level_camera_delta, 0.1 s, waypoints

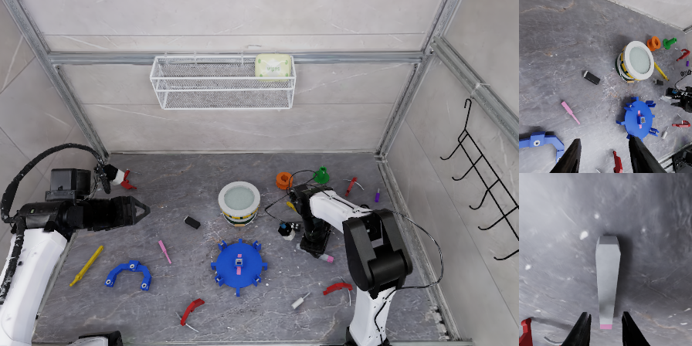R 185 852 415, 23 97 -9, 41 -1 91, 29. L -309 636 414, 41 74 54, 89 -44 -7, 44. Camera 885, 0 76 65, 100 0 0

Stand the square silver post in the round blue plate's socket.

R503518500498500500499 L500500499500500500499
